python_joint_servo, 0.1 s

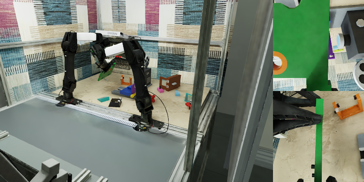R joints 77 105 87 -26 44 69, 229 134 211, 78 35 -52, 4 -86 -51, 31. L joints -8 97 94 -73 43 -99, 331 142 223, 6 -70 -71, 99 -2 11, 26. Camera -864 -705 576, 82 44 -37, 47 -88 0
right.servo_j([1.343, 1.829, 1.517, -0.448, 0.765, 1.211])
right.gripper.move(0.031)
left.servo_j([-0.147, 1.692, 1.633, -1.274, 0.751, -1.728])
left.gripper.move(0.026)

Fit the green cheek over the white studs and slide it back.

right.servo_j([1.337, 1.834, 1.519, -0.450, 0.759, 1.209])
right.gripper.move(0.032)
left.servo_j([-0.147, 1.692, 1.627, -1.266, 0.748, -1.725])
left.gripper.move(0.012)
